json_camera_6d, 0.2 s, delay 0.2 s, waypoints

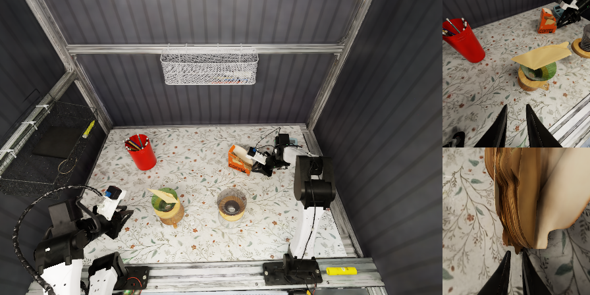R 159 100 1009, -60 32 73, 33 -74 59, 18. L -317 213 710, 38 -12 92, 87 37 -31, 28. Camera 884, -1 -63 -77
{"right": {"position": [0.159, 0.100, 1.009], "rotation": [-0.727, -0.595, -0.344, 0.327, -0.740, 0.588], "gripper": 0.018}, "left": {"position": [-0.317, 0.213, 0.710], "rotation": [0.301, -0.921, -0.246, 0.874, 0.370, -0.315], "gripper": 0.028}}

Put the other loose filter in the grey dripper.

{"right": {"position": [0.160, 0.102, 1.011], "rotation": [-0.740, -0.589, -0.325, 0.329, -0.739, 0.588], "gripper": 0.000}, "left": {"position": [-0.316, 0.213, 0.710], "rotation": [0.298, -0.923, -0.244, 0.877, 0.366, -0.312], "gripper": 0.027}}
